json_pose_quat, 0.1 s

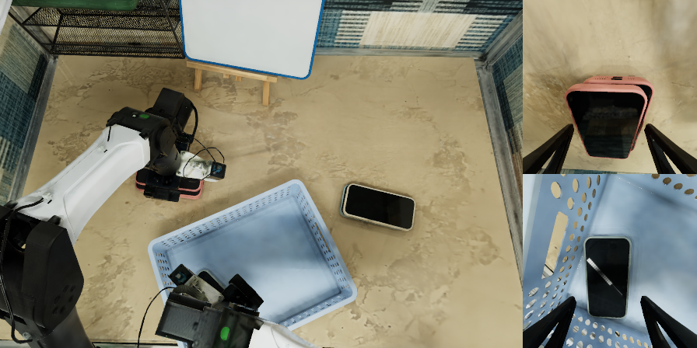R 114 78 56, 12 20 -97, 75 -66 -5, 90. L 393 199 39, 6 8 -100, -99 11 -5, 93. Camera 150 -4 756, 32 1 -95, 3 -100 -1
{"right": {"position": [0.114, 0.078, 0.056], "rotation": [0.069, -0.905, -0.409, -0.095], "gripper": 0.090}, "left": {"position": [0.393, 0.199, 0.039], "rotation": [0.049, -0.665, 0.745, 0.008], "gripper": 0.093}}

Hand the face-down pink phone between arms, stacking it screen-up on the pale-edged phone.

{"right": {"rotation": [0.070, -0.905, -0.409, -0.095], "gripper": 0.089}, "left": {"position": [0.379, 0.203, 0.032], "rotation": [0.029, -0.668, 0.743, 0.032], "gripper": 0.094}}
